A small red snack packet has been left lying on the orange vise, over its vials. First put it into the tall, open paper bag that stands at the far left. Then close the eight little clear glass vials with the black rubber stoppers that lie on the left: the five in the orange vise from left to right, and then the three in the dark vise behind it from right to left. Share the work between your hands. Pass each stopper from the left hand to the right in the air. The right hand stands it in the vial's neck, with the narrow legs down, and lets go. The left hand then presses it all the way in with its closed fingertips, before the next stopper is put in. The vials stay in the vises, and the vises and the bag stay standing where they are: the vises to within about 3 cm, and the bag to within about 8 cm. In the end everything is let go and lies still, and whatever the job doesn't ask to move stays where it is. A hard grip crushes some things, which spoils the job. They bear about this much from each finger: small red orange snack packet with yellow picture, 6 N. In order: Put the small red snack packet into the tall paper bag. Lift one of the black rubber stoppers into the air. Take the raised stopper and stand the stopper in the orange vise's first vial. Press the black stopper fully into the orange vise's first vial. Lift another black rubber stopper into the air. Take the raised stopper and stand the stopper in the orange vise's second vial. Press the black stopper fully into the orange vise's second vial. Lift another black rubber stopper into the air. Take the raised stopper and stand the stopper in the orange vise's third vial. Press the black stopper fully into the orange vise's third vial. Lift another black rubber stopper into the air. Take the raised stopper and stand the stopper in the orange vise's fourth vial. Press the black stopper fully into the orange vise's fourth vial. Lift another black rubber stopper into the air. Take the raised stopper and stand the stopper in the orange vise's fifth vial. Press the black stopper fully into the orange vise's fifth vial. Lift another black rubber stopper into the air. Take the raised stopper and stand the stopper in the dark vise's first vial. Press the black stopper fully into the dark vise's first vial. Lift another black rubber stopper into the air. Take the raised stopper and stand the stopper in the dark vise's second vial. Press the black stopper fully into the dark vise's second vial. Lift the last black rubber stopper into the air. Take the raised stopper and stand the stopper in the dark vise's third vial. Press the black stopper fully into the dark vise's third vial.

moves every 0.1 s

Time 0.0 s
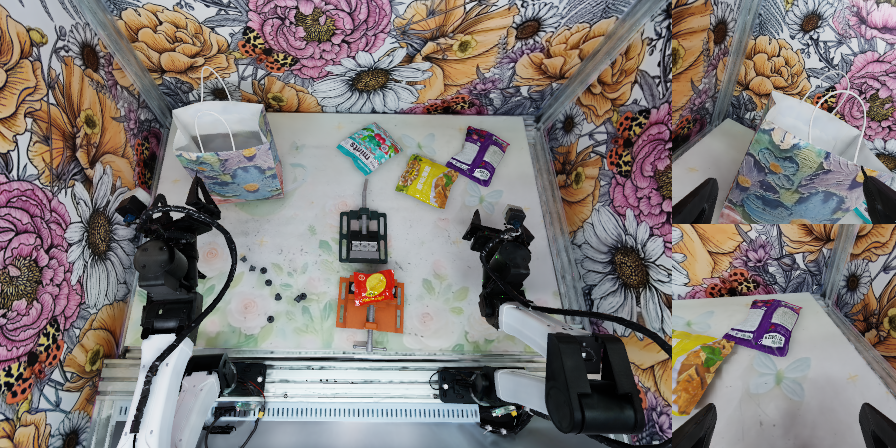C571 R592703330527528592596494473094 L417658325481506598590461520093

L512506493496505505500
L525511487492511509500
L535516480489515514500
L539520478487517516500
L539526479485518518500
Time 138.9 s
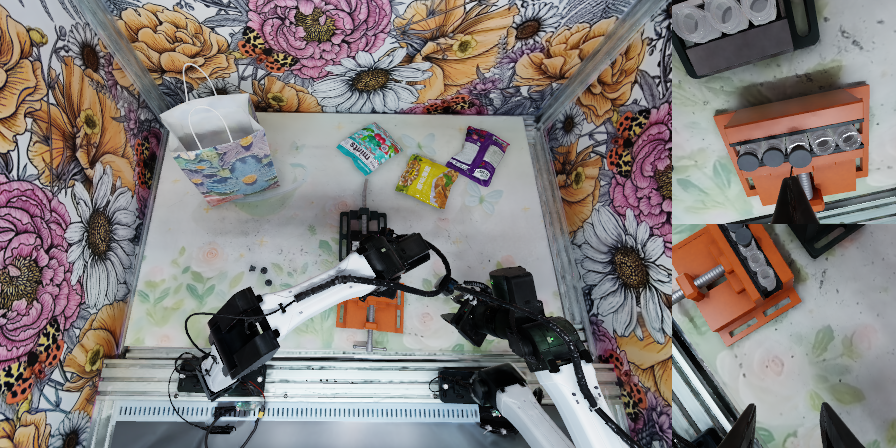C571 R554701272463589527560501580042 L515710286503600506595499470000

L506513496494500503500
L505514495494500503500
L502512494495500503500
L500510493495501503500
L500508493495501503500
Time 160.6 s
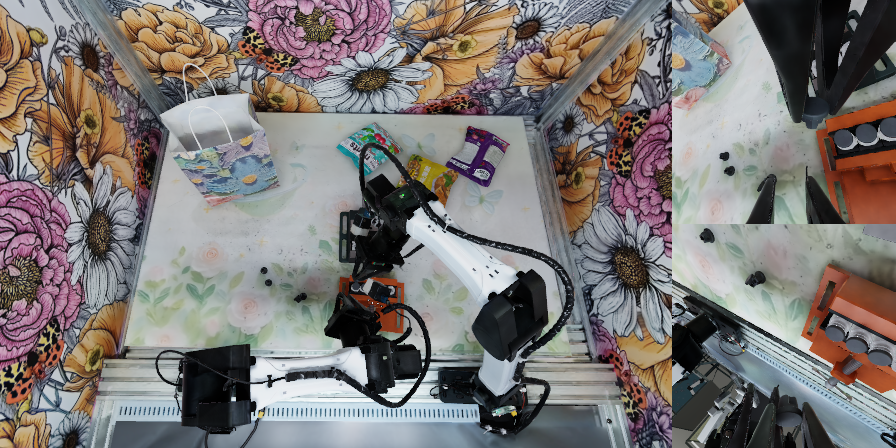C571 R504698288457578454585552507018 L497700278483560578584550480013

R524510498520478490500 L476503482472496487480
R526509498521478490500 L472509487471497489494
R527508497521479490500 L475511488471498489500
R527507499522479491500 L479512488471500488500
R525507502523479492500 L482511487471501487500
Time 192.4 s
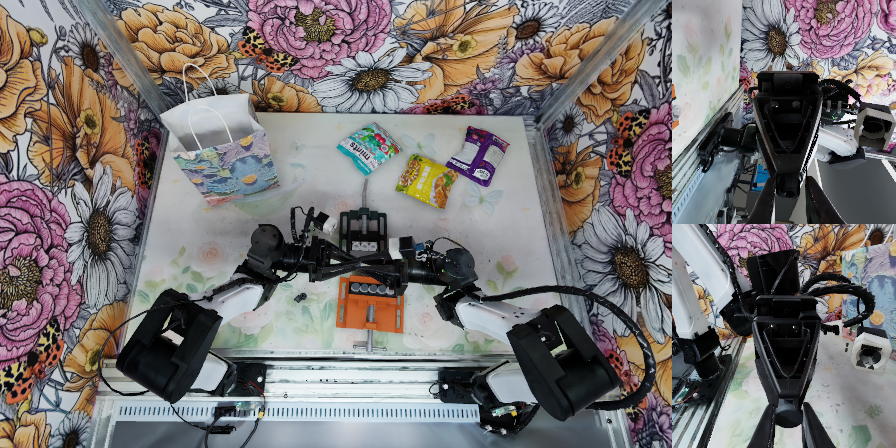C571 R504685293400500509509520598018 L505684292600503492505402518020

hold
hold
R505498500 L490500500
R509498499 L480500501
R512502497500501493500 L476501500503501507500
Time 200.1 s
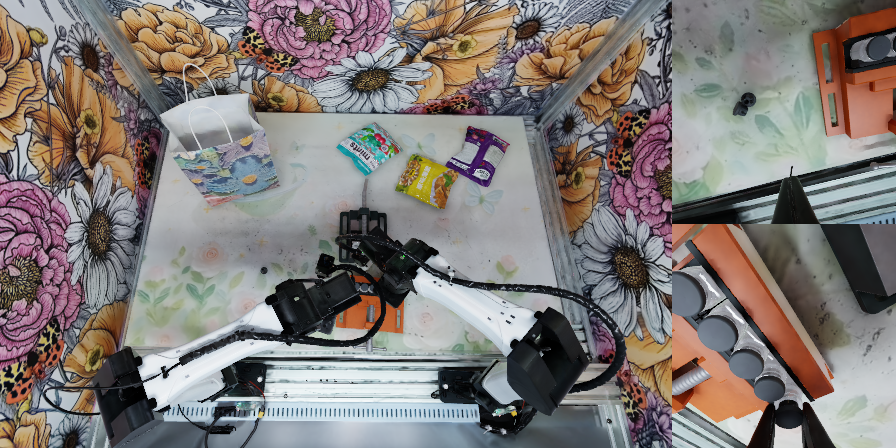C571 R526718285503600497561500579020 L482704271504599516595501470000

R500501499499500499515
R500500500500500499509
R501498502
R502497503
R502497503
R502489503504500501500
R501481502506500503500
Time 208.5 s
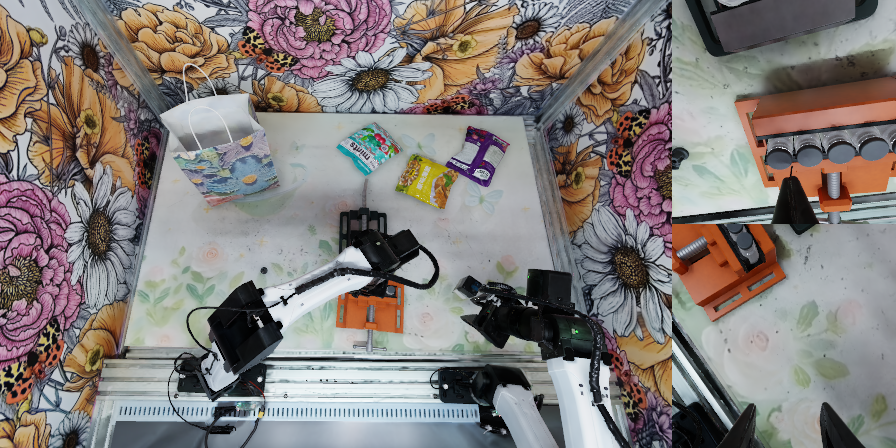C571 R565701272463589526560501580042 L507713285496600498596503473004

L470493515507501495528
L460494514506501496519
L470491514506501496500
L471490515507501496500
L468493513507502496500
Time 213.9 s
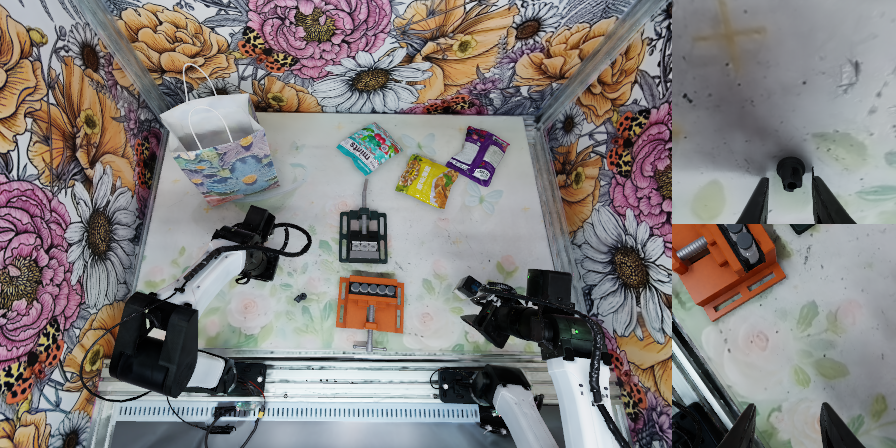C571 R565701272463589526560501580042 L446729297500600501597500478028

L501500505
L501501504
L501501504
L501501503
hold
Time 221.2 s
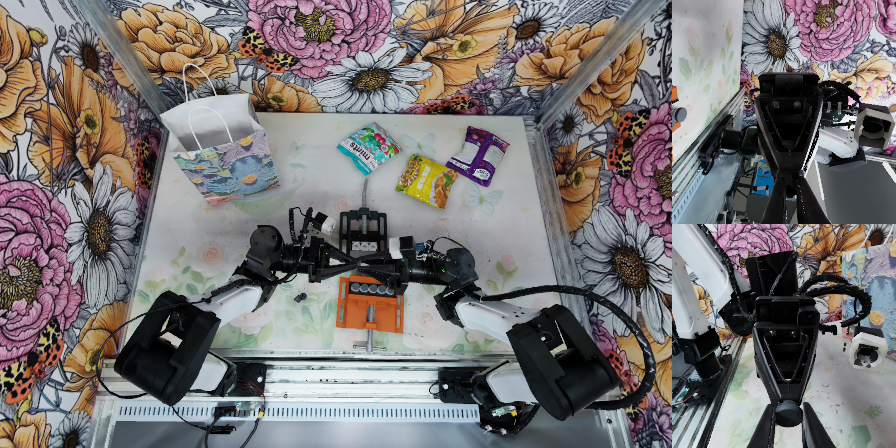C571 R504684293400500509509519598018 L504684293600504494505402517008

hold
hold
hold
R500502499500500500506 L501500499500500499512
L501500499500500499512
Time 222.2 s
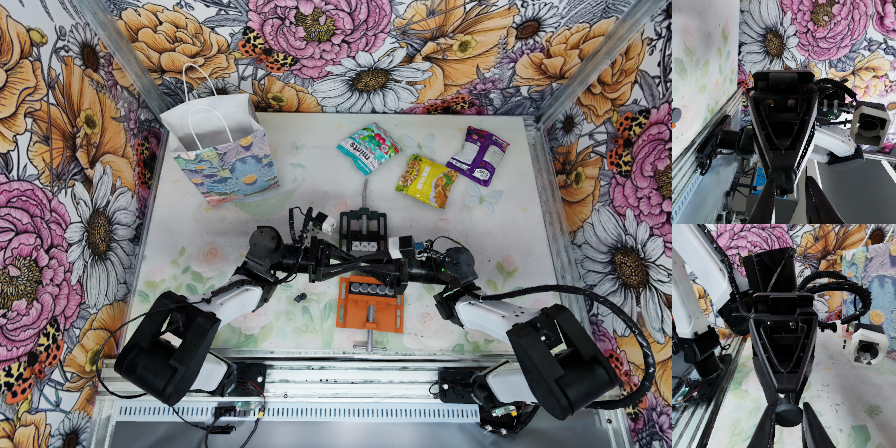C571 R504685293400500509508519598018 L504683292600502494503401517019

R509501498 L480503501
R510506503497502492500 L476503501502501509500
R510509507496503484500 L476501501505503516500
R509509512494504478500 L479499497508505522500
R508511515494505475500 L479506495508506526500
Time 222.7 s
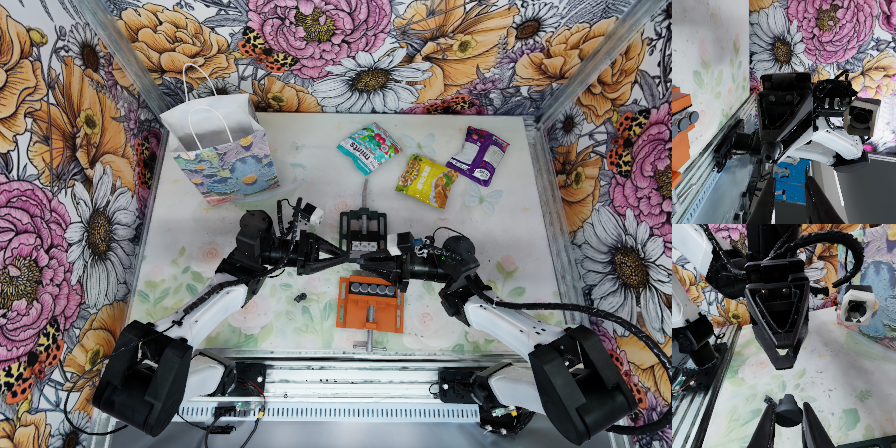C571 R505684295401512510512519597018 L498680295599513496513401507019

R510522514490506472500 L476521492504506531500
R512531511487507469500 L472526490503505534500
R514531509487507469500 L470524489506505536500
R515526508489507469500 L469524488507506537500
R516526508489507469500 L470528487506506537481
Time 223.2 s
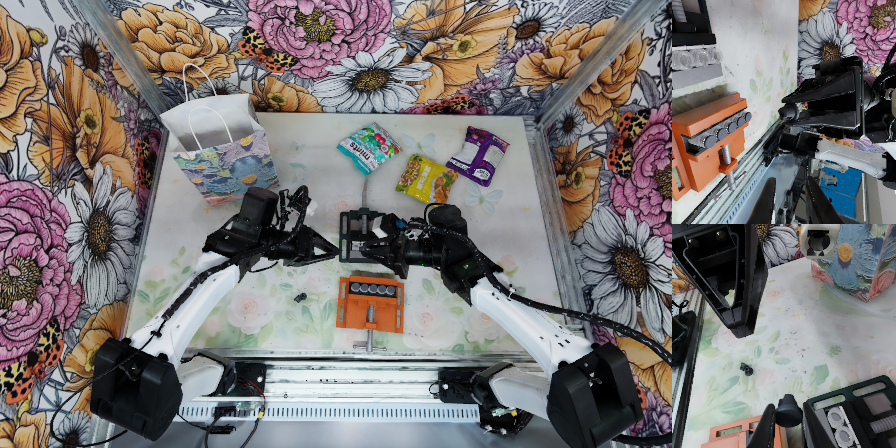C571 R507690303412545516528521594018 L493683298590544497544410495013

R515528507489507469500 L471532487503505535481
R514528505488506469500 L473532488502505534494
R515526505489506469500 L475528492503504533500
R516522506489506469500 L477522494505505531500
R517520505490506470500 L476520496506504531500
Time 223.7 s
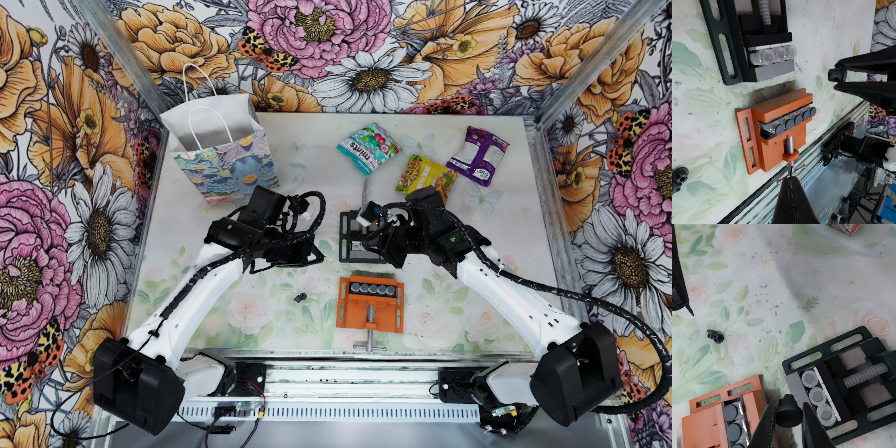C571 R509698309434574515542519589018 L486692297567574500573434485000

R517519505490507470500 L475520498506503531500
R518519504490507470500 L475519499506503531500
R518519504490507470500 L475519500506503531500
R519518504490507470500 L474518500506503531500
R519519500490508470500 L473517501506502531500
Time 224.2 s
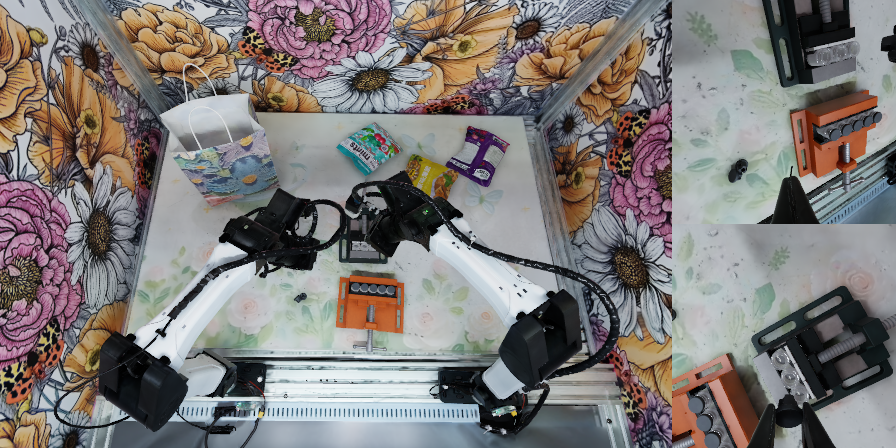C571 R512704314464592511552510585018 L480699298539592508590464475000

R519519497489508470500 L472515501507502530500
R517513493491507477500 L477510500504501523500
R517511491492506479500 L478508500504501521500
R516509490493506481500 L479507500503501520500
R513508492494506482500 L480507500503501520500
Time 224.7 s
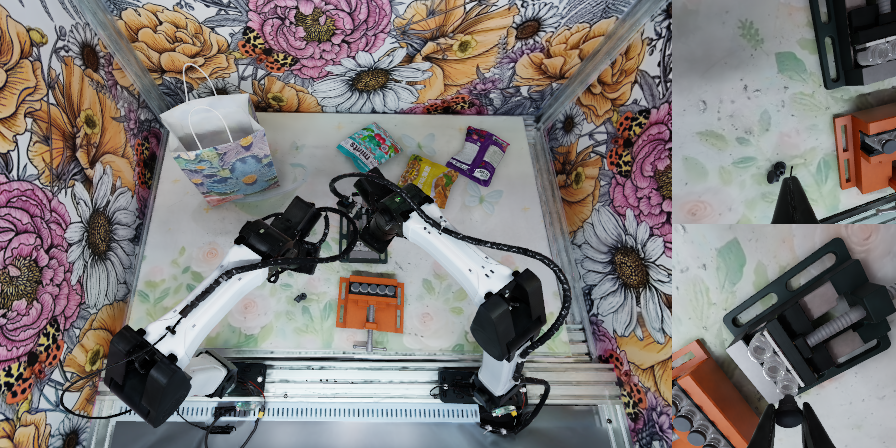C571 R514710315489599505557502582018 L475703299517597515595488471000

R511507492494505485500 L483505499501501517500
R511507492495504489500 L485502498500500512500
R509506493495504492500 L487500498499500509500
R507506495496503494500 L490499496498500506500
R505505496496502495500 L491499495498500506500
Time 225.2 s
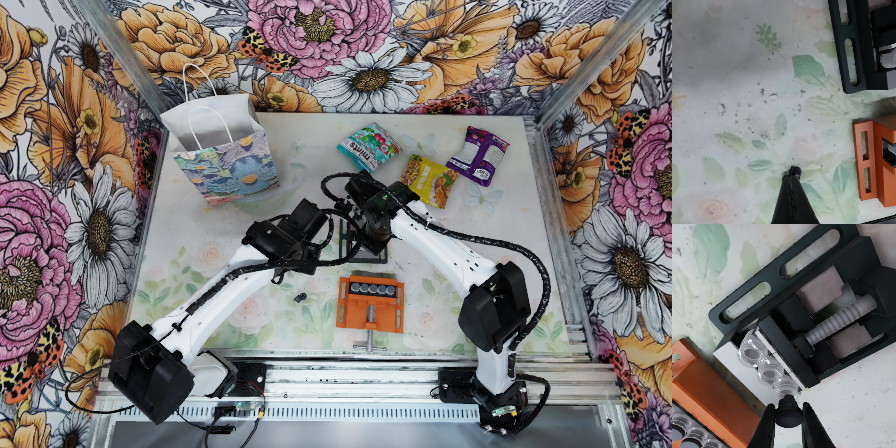C571 R515714314498600502559500580018 L473704300509598519595497470000

R504503495497502496500 L492499495497500505500
R504500495497502497500 L493500495497500504500
R504498495498502498500 L495501496498500503500
R504498495498502498500 L497501497
R504498495498502498500 L498501498
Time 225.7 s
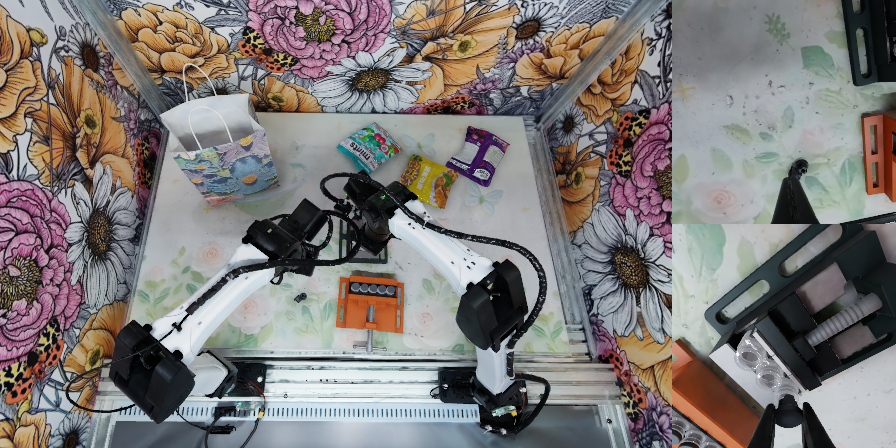C571 R515715314499600501560500580018 L472704299504598517596501470000

R503498495498501498500
R502498497
R501498498
hold
hold
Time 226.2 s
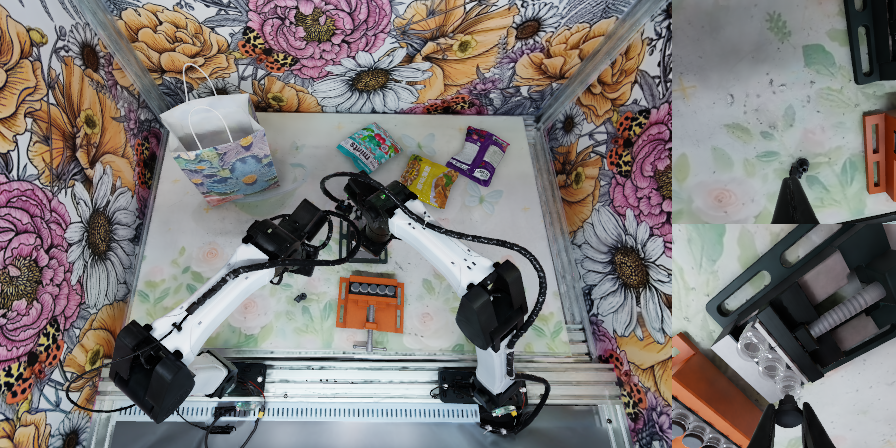C571 R516714313501600499561500579018 L471704299504599517596501470000

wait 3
R500503501
R501505501499500499500
R501506501
R501506501
R501504501
hold
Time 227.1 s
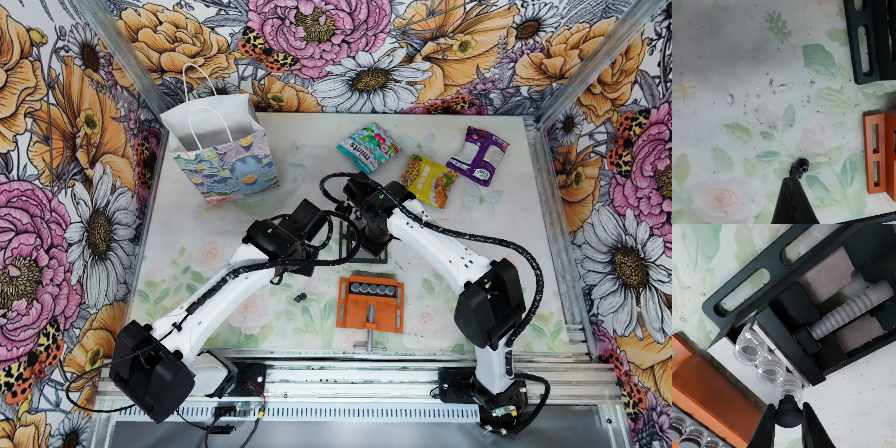C571 R516715313502600499561500579018 L471704299504599517595501470000

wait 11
R501501499
R502502499
R502503498499500499500
R501503498
R501504499498500499500
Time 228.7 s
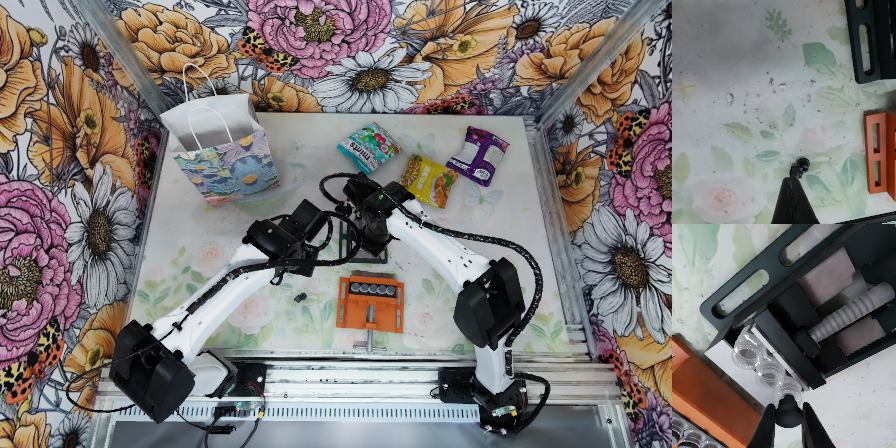C571 R516716313502600498561500579018 L471704299504599516595501470000

R501504499
R501504499
R500502499
R500502499
R500502499
R500502499
R500502499
R500502499
R500502499
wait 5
R500501499499500499515
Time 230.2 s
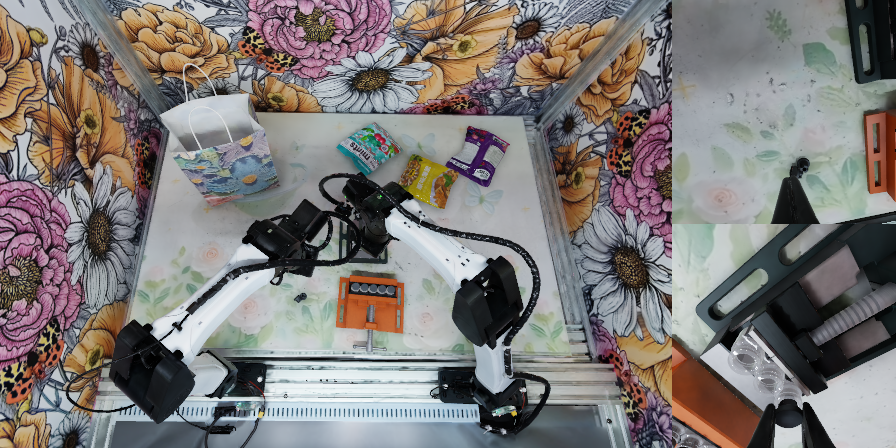C571 R516718313503600498561500579020 L471704299504599516595501470000

R500501499499500499515
R500500500499500500509
R500492501
R499489501
R499490501
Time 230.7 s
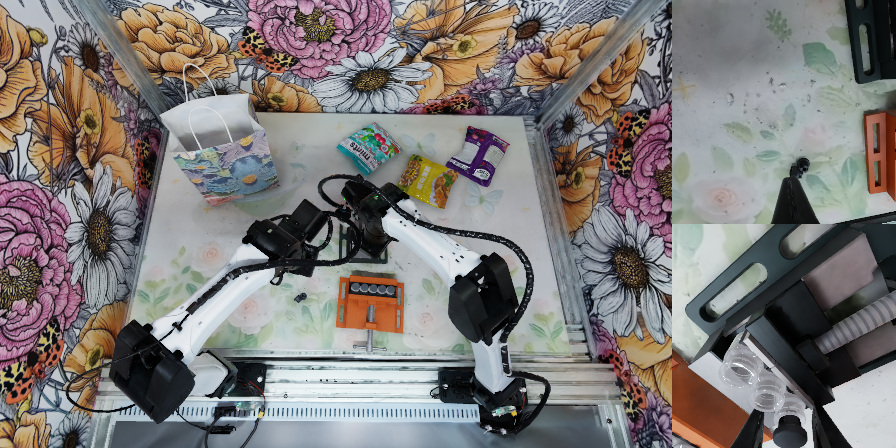C571 R517720312505600495561501579031 L471704299504599516595501470000

R499482501504500503500
R498474501506500504500
R507464499509500509511
R517458496510500512511
R521463494510500512506
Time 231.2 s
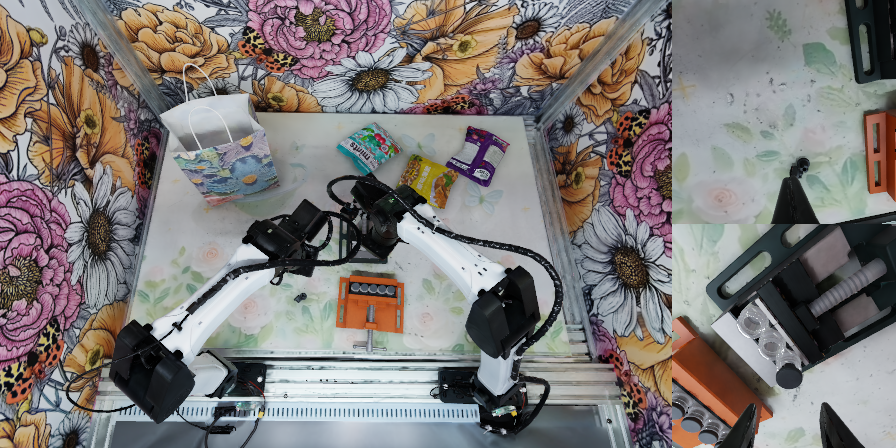C571 R521710310499600501561500579042 L471704299504599516595501470000

R526475496510500513500 L512500504499500500500
R528488495510499513500 L524501507497500500500
R533495492509499514500 L535502512497500500500
R521495498509498512500 L529503511497499500500
R519492500511498513500 L527504509496497501500
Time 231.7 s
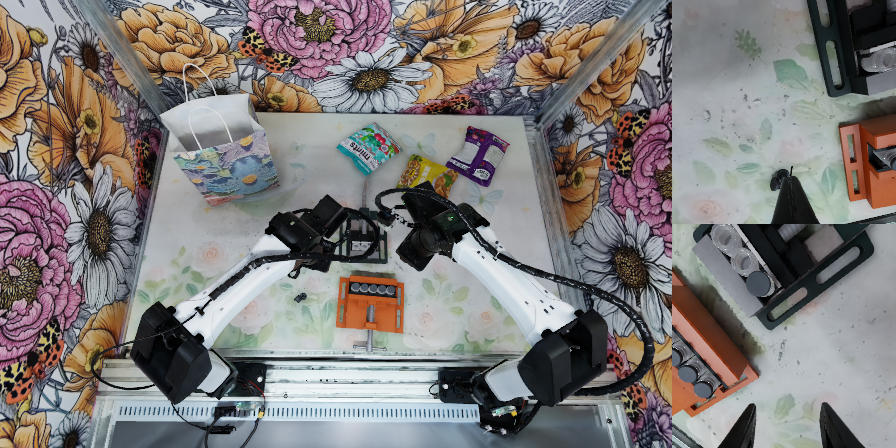C571 R536705306487599509563501578042 L481704301505599515594500467000

R521492499512497514500 L528503509496497501500
R529494493511497514500 L535503511496497501500
R522492498510498512500 L526505507496497501500
R520491499511497512500 L525506506495497502500
R522493497511496513500 L526505506494497502500
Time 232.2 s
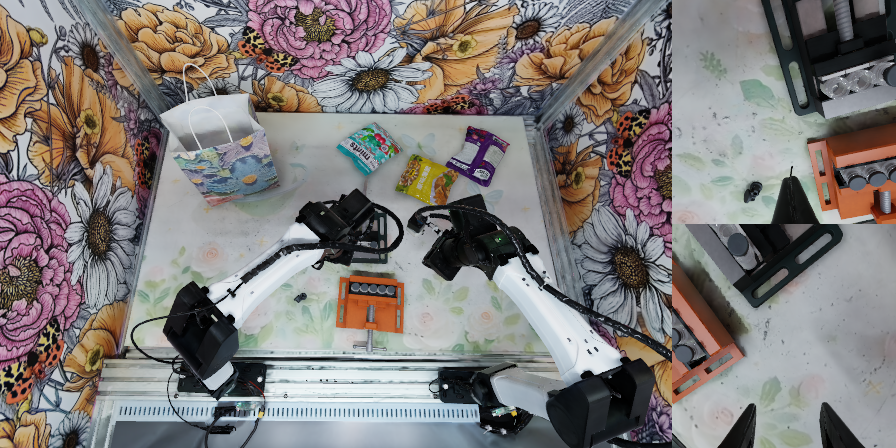C571 R548703302475595519563501577042 L493705305505599512595500467000

R529494491511495514500 L533505510494497502500
R522493495509496512500 L524507506495497502500
R505495500508494508500 L526509504494498503500
R493498502505494506500 L526508504493498504500
R491501502503495504500 L530507508494498503500
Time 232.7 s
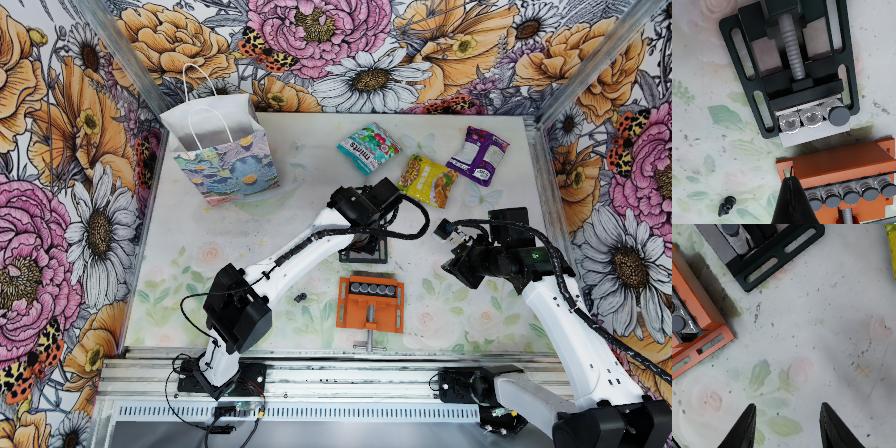C571 R557701300467591525563501578042 L506705310505599510595498468000

R493501502503497504500 L520509503494498503500
R494501502503498503500 L512514498493497504500
R494501502503498503500 L508515498494497504500
R495500502502499502500 L510516501495498504500
R496498502 L508517501495498504500
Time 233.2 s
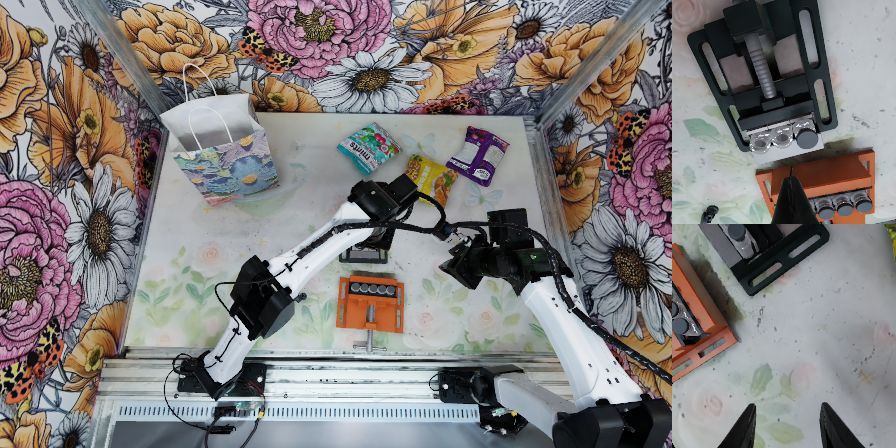C571 R556701300464590526561502579042 L513707312504600506595498468000

R498498502 L507516501495498503500
L506515499496498503500
L505513500496498503500
L506513500496498503500
L506514501496498502500
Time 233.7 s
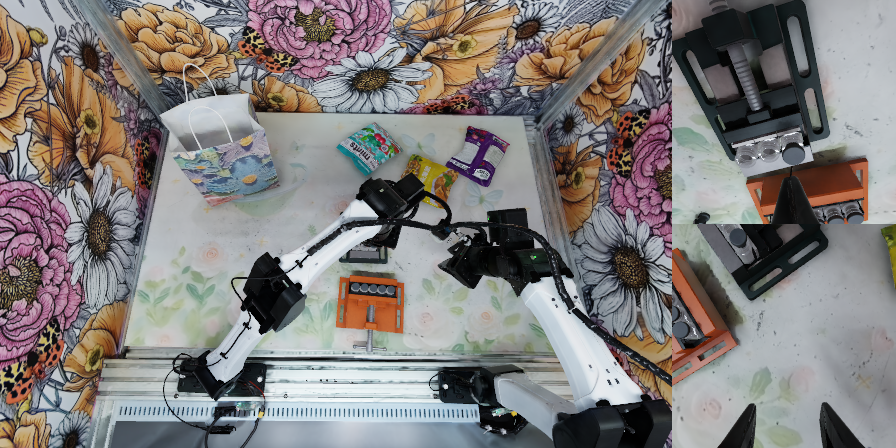C571 R555701300464589527561501579042 L516709313504600505595498469000

L503514499496498503500
L500512497497499503500
L499510497497499503500
L499509498497499502500
L499509498497499502500
L498509499498499502500
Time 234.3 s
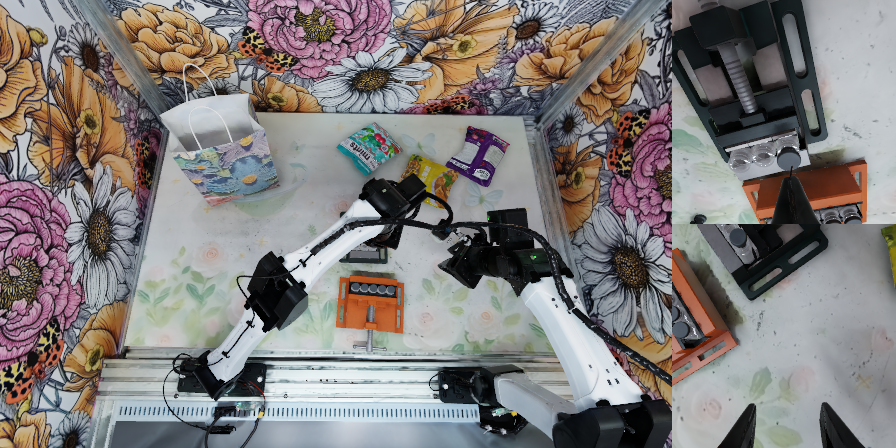C571 R555701300464589527561501579042 L517711313503600503595498469000

L499508499498499502500
L499506499
L499504500
hold
hold
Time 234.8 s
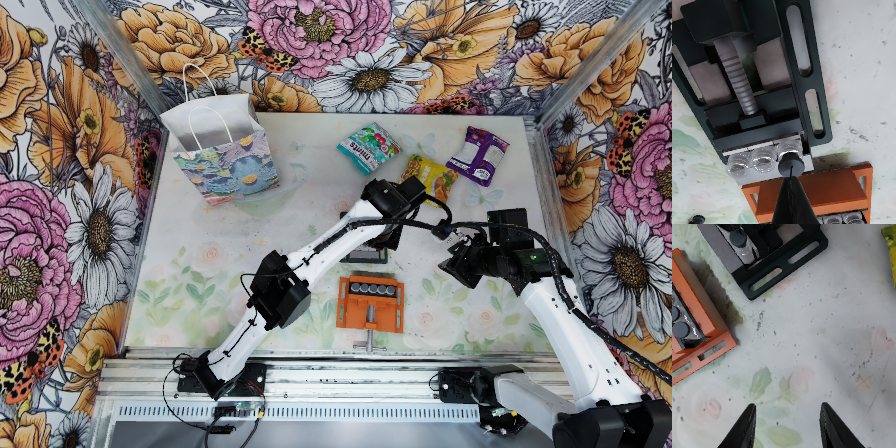C571 R555701300464589527561501579042 L517713312501600501595499469000

hold
L501502500500500501500
L501506500
L501508500499500501500
L500508500
L500508500499500502500
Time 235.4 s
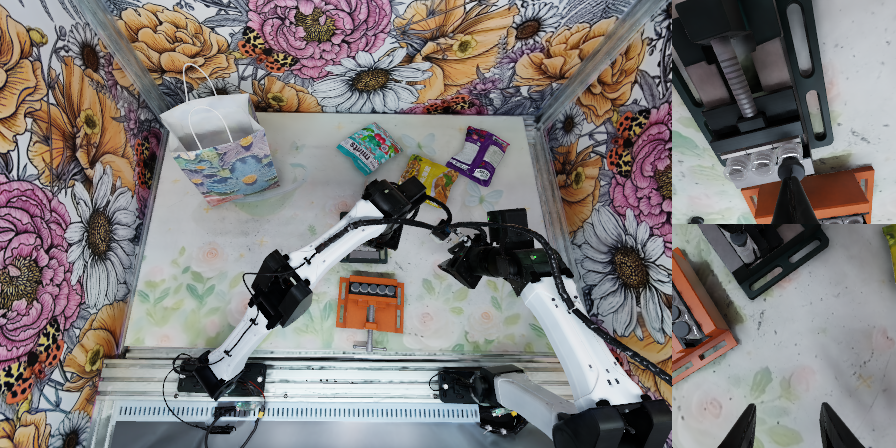C571 R555701300464589526561501579042 L517714312500600501595500470000

L500507500
L500508500
L500508500499500501500
L500517500
L500525500
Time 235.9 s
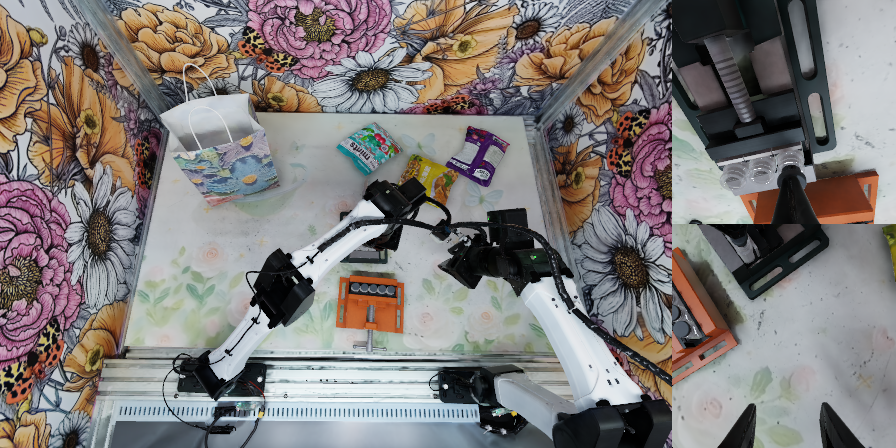C571 R555701300464589526561501579042 L517716312500600500595500470000

L500530500
L500529500
L500534500
L499538499498500503500
L499541499497500503500
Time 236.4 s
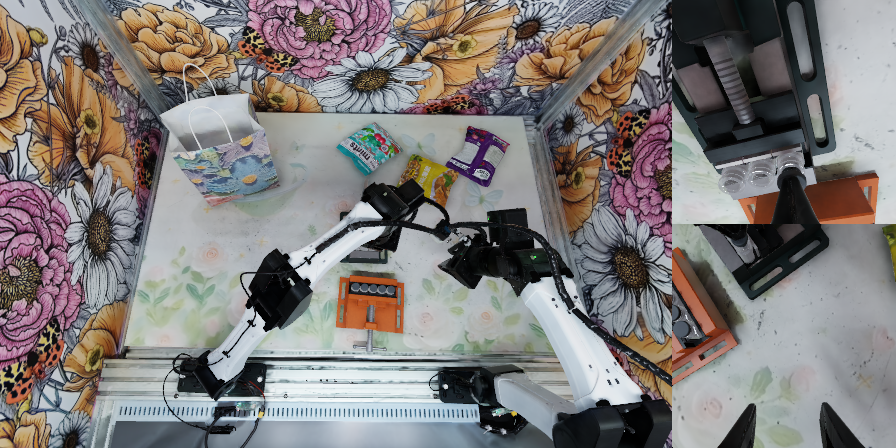C571 R555701300464589526561501579042 L517716312501600502595499470000

L499544499497500504500
L499545499497500504500
L498545499497500504500
L498548498497500504500
L498549498497500504500
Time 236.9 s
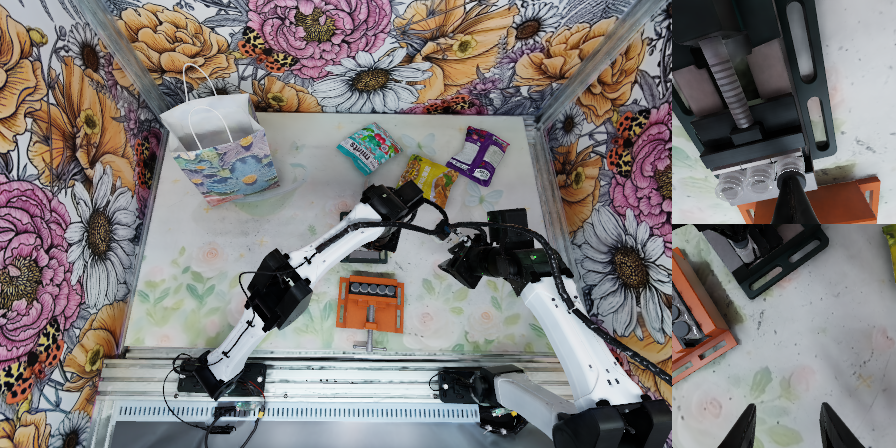C571 R555701300464589526561501579042 L517717312502600502595499470000

L498549498497500504500
L498549498496500505500
L498549498496500505500
L498549498496500505500
L498549498496500505500
L498549498496500505500
L498549498496500505500
L498549498496500505500
L498534498496500505500
L498518498496500505500
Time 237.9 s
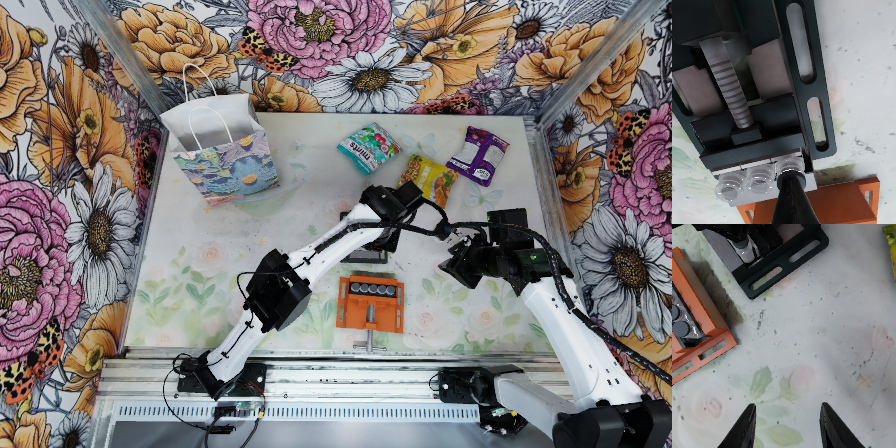C571 R555701300464589526561501579042 L517717312502600502595498470000

L498504498496500505500
L498489498496500505500
L488484492499508503500
L476479483500516502500
L463483474501522502528
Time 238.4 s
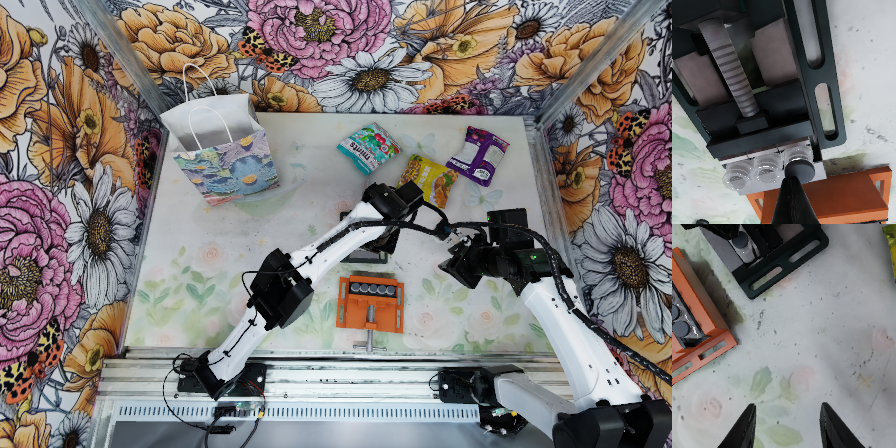C571 R555701300464589526561501579042 L513717309497600497593502464004

L462480475504524498528
L472483484507521495519
L477485489509521493500
L476488491510522493500
L476491492509520494500
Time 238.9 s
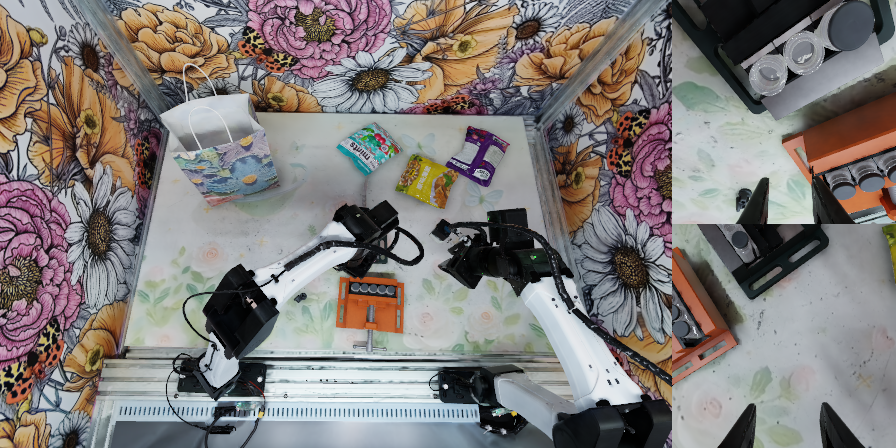C571 R555701300464589526561501579042 L499714296497600497581501442027

L473490492509520494500
L473490492509521494500
L473491491508519495500
L472491490508520495500
L471492488508521495500
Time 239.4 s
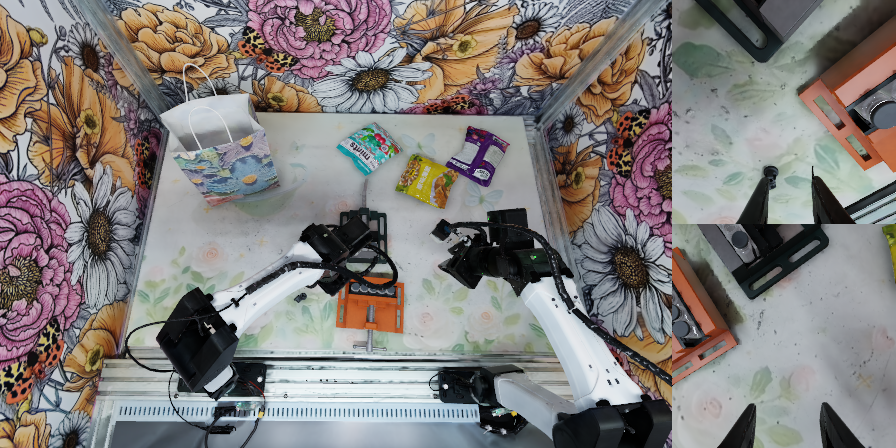C571 R555701300464589526561501579042 L486714289500600501566501425027

L472493489508520496500
L472496488508521496500
L472499488508521495500
L473502488507520496500
L484508495507518496500
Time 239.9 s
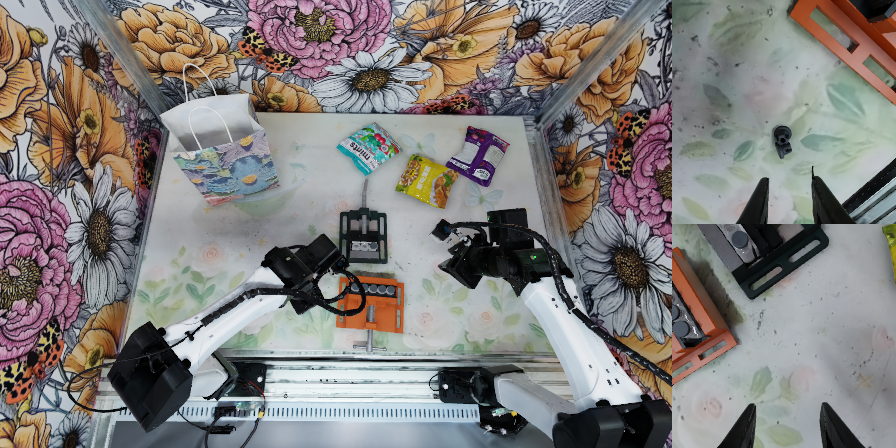C571 R555701300464589526561501579042 L473714281503600504548502412027

L495513502507516496500
L500518505506514496500
L501515506506512496500
L501512507505510496500
L502510506505508497500
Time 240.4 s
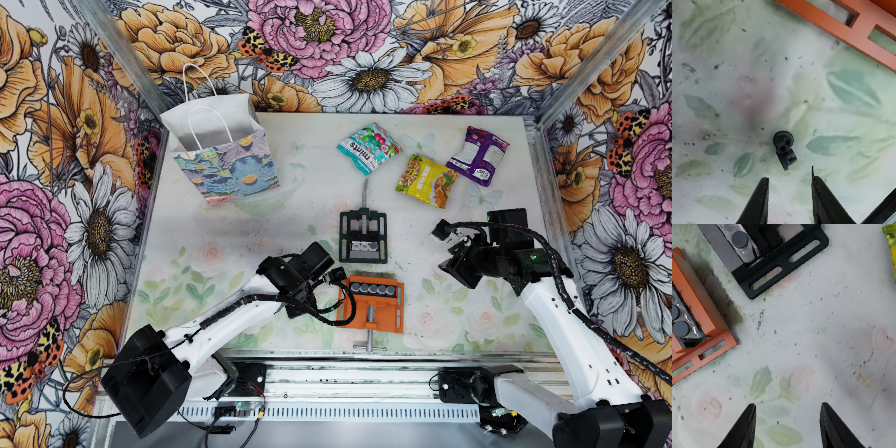C571 R555701300464589526561501579042 L472720281505600506535504406027

L501509506505507497500
L501507504504505497500
L500507504502504499500
L501507504501502500500
L500510504500502501500
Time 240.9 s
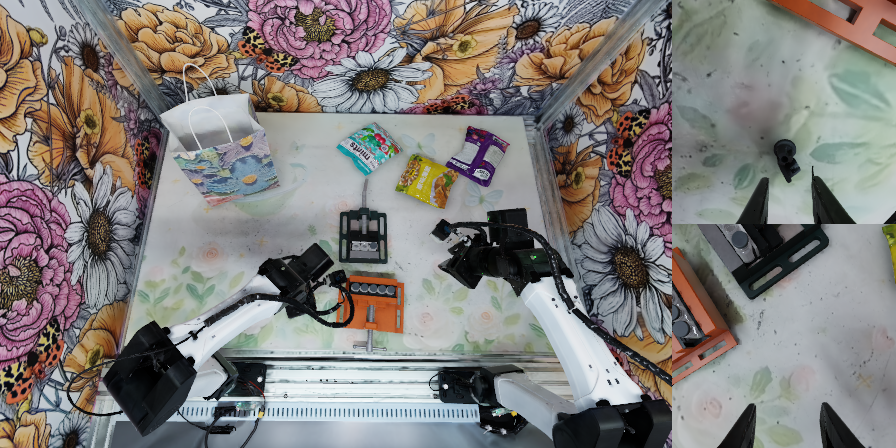C571 R555701300464589526561501579042 L472723281505600506531504405027

L501507504
L501503505
L501499505502501498500
L501499505502501498500
L501499505502501498500
L502499504502501498500
